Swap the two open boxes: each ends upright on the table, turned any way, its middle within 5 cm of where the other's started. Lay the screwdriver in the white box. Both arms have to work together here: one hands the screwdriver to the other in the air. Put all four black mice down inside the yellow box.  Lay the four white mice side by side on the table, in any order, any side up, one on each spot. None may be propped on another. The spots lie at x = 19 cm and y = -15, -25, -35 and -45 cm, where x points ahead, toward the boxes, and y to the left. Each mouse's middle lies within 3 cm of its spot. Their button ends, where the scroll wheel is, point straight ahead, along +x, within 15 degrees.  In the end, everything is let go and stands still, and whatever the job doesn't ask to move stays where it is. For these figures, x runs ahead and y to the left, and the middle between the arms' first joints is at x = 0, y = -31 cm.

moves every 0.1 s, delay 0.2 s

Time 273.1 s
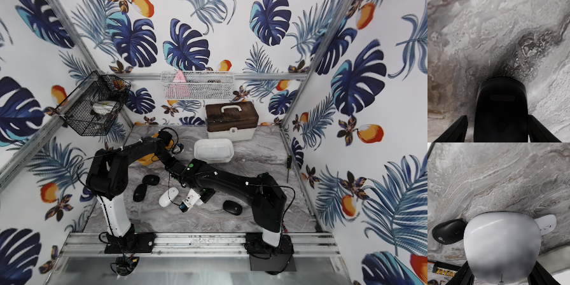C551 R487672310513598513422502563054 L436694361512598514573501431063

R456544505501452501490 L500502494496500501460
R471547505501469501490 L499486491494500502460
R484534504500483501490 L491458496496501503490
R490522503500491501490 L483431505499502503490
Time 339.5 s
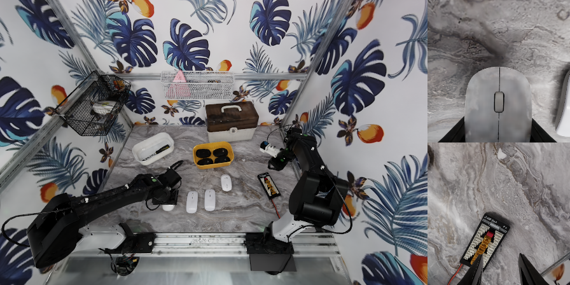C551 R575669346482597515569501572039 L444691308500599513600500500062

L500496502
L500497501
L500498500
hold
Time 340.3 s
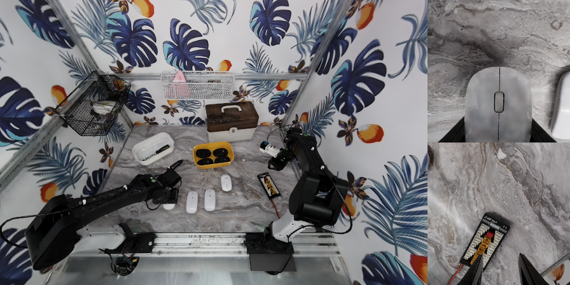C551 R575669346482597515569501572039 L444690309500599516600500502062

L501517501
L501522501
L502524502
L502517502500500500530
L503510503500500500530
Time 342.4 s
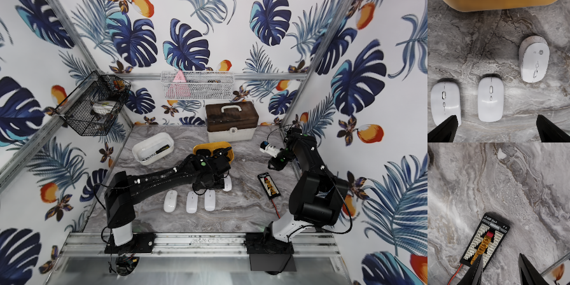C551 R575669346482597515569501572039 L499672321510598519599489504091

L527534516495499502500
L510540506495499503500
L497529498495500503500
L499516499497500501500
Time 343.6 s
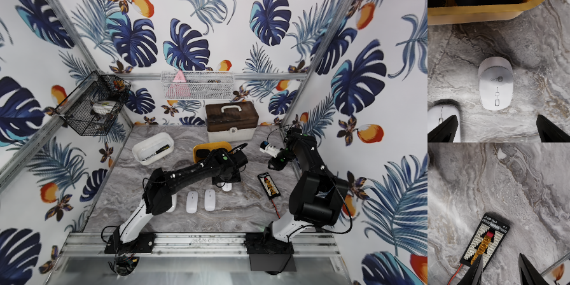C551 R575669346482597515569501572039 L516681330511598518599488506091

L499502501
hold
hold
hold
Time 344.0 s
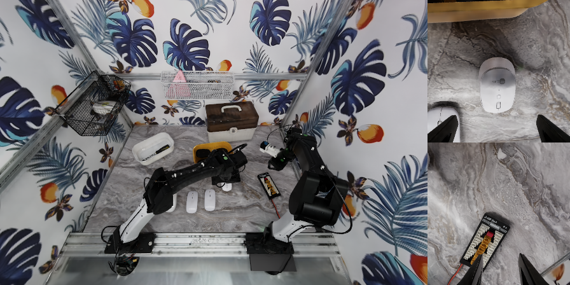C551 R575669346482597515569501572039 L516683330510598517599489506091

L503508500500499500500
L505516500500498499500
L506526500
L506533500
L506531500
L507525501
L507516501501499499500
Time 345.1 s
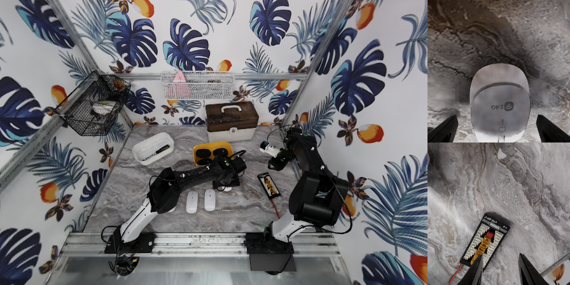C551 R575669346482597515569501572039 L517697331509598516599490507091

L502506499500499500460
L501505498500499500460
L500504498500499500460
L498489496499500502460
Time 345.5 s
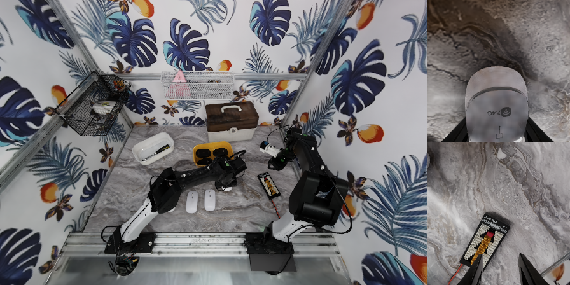C551 R575669346482597515569501572039 L517697331510598517599489507058

L496474494499501503460
L497449493499512503490
L500428493500524502490
L501436490501544502490
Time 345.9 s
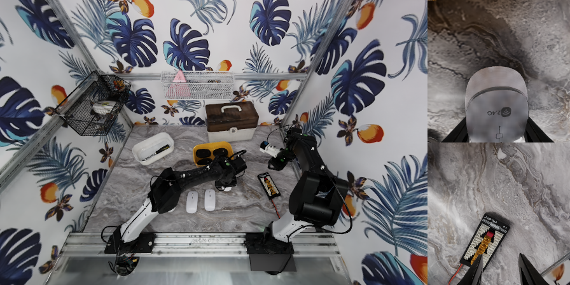C551 R575669346482597515569501572039 L517695331508598516599490507058

L499455485502559504490
L493482478502569509490
L494486477503574508490
L498484480505577504490
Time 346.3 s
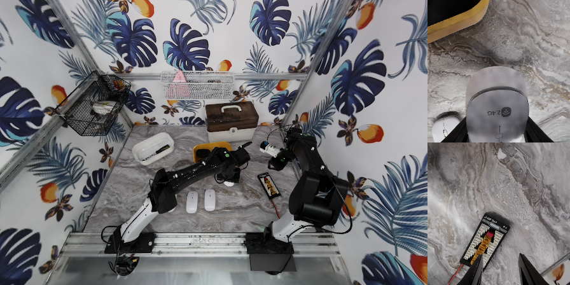C551 R575669346482597515569501572039 L519680330514598513595491470058

L499484481505578501490
L500483481506578500490
L502478480506578497490
L504475480507579494490
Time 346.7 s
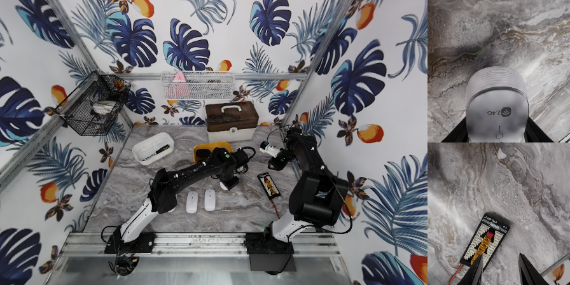C551 R575669346482597515569501572040 L516683325510599502546498411058

L504474478507579493490
L504473477506579492490
L506473476506580490490
L506474476505580489490
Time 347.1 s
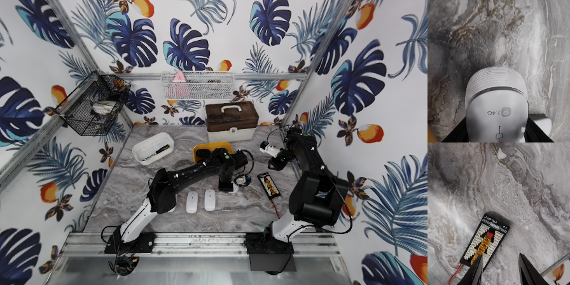C551 R575669346482597515569501572040 L515683322510599497484499401058

L506476476504579488490
L506486476503576488490
L507497476502573488490
L506511479500555490490
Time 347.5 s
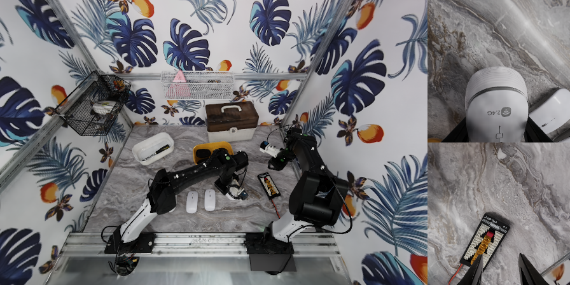C551 R575669346482597516569501572040 L516683318511599491422503437058

L505523481498538493490
L506516486498522494490
L508504490499513494490
L510495491499508494490
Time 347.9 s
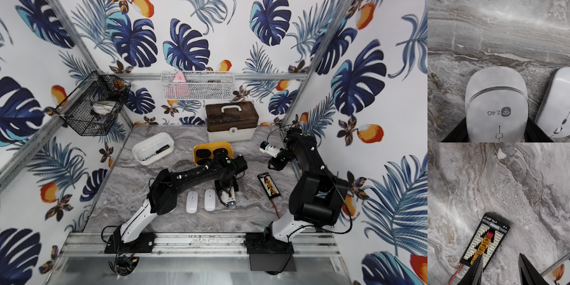C551 R575669346482597516569501572040 L515690315509598485402507483058

L508493490498505495490
L506493489497504496490
L504493489497503497490
L503492491497503498490
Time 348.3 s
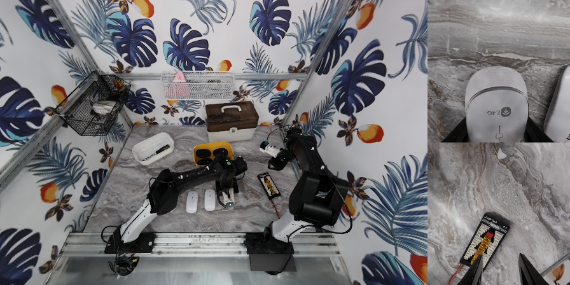C551 R575669346482597516569501572040 L517691315512598486401510488058

L503492494498502498490
L501492497
L500492499
L500493501
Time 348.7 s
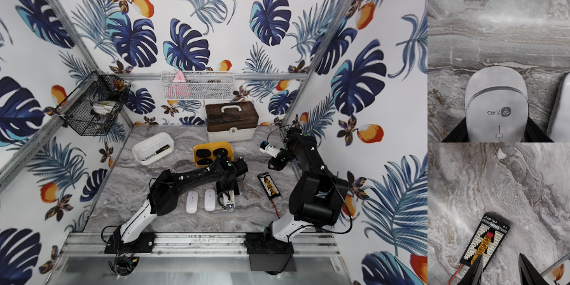C551 R575669346482597516569501572040 L518691312512598483401511490058

L500493501
L501493502
L501493502
L502494502
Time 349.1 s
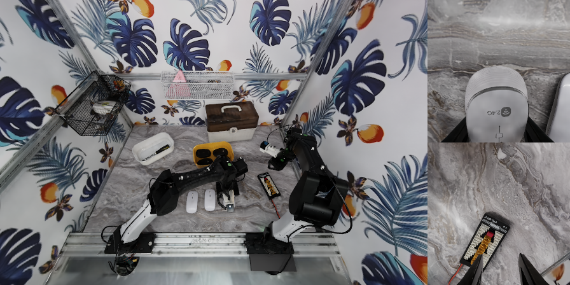C551 R575669346482597516569501572040 L517691312512598482401510490058

L501496502
L501498502
hold
hold
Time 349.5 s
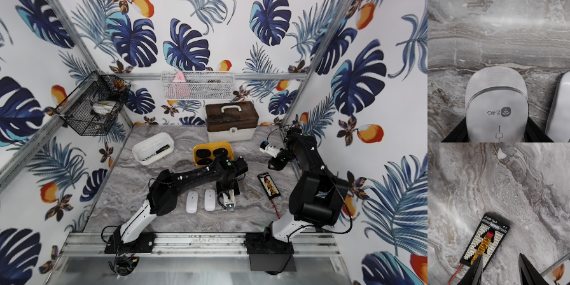C551 R575669346482597516569501572040 L518689312513598482401512490058

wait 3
L501510503501499500490
L502519505502498500490
L502526504
L500532503
L500526503501498502530
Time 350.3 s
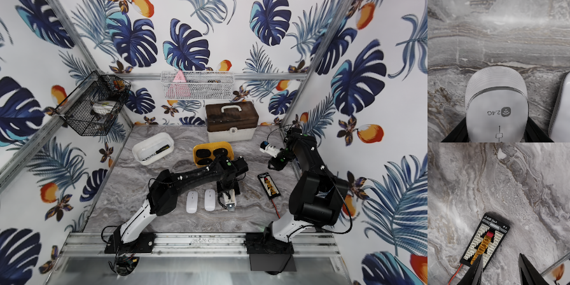C551 R575669346482597516569501572040 L519691313514598483401513490058

L500520503501498502530
L499517502501498502526
L498517501500498503500
L493501499499498505500
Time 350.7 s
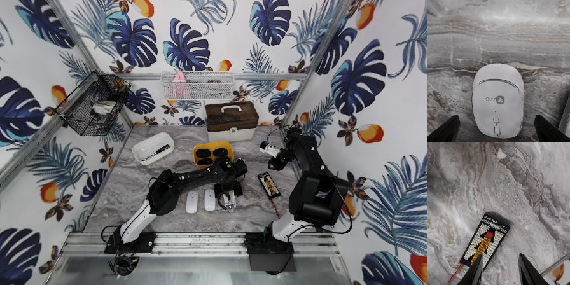C551 R575669346482597516569501572040 L519693313515597484401514490087

L489486497499498506500
L486460492499498507500
L483441487499498507500
L479447477500499509500
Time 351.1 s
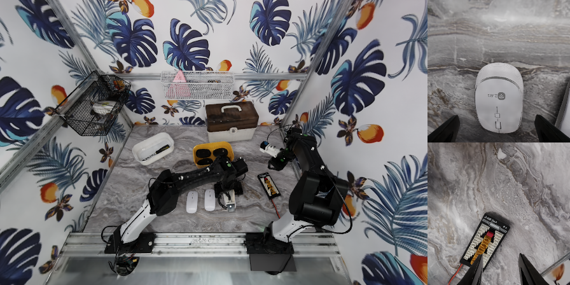C551 R575669346482597516569501572040 L519689313515598483401513490087

L475461467500499510500
L476486470499499511500
L482504482498499511500
L488514496499498509500
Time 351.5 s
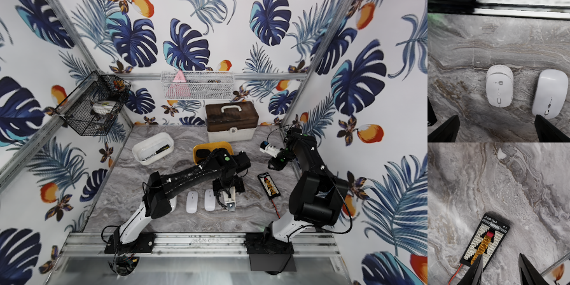C551 R575669346482597516569501572040 L516670305513598484401512491087

L491516501500497507500
L494516502500497506500
L494516502500498506500
L497513503500498504500
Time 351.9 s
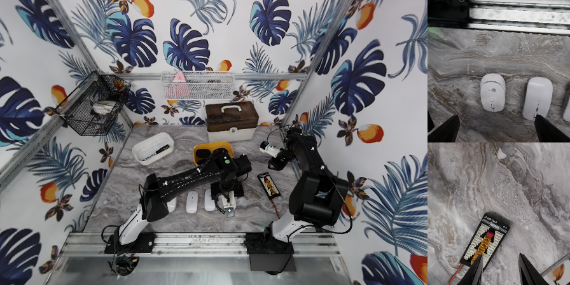C551 R575669346482597516569501572040 L514670303510598483401509491087

L497512502500499504500
L498511501499499503500
L499510501
L500507500
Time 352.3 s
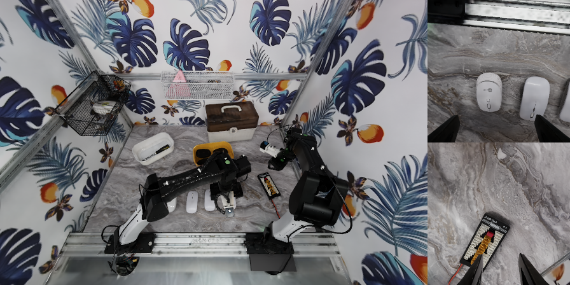C551 R575669346482597516569501572040 L513671304508598484401506490087

L500503501
hold
L501499501
L501498501
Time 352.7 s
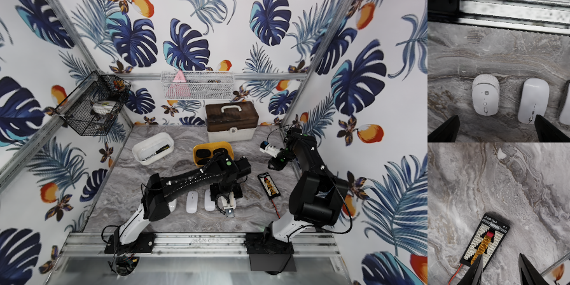C551 R575669346482597516569501572040 L513673304506598483401504489087

L501498500
hold
hold
hold
L501498500
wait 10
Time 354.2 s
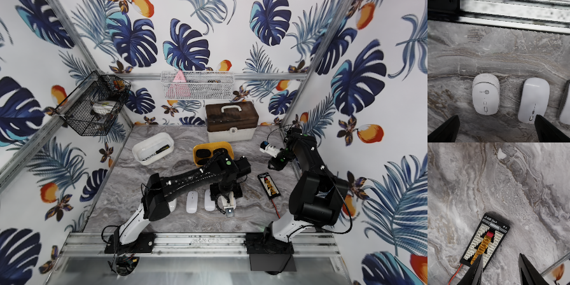C551 R575669346482597516569501572040 L513673304506598484401504489087

hold
hold
hold
hold
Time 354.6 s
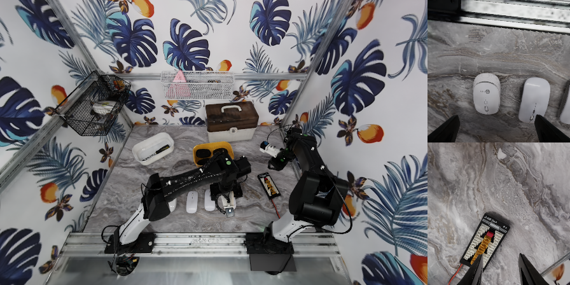C551 R575669346482597516569501572040 L513673304506598484401505489087

hold
hold
hold
hold
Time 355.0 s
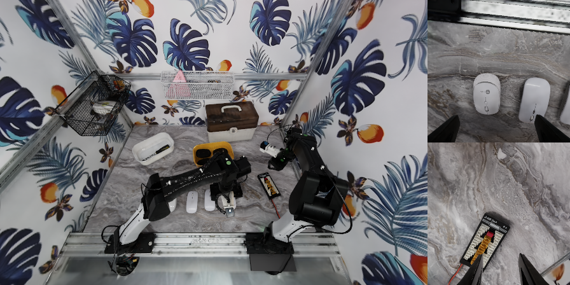C551 R575669346482597516569501572040 L513673304506598483401505489087

done
